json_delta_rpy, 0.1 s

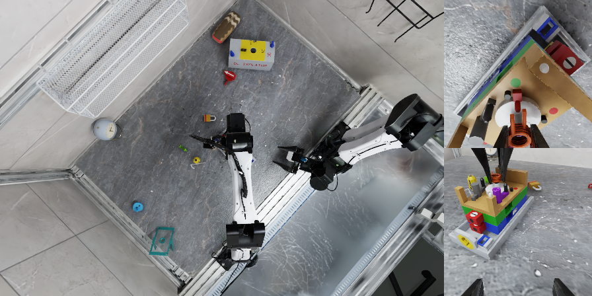R 145 -90 72, 87 37 -32, 39 -92 0, 60. L 296 15 101, -1 0 -100, 62 -79 0, 19. Camera 289 91 928, 5 -5 -100, -73 -68 0

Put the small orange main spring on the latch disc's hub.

{"left": {"position": {"x": 0.0, "y": 0.0, "z": -2.2}, "grip": 0.13}}
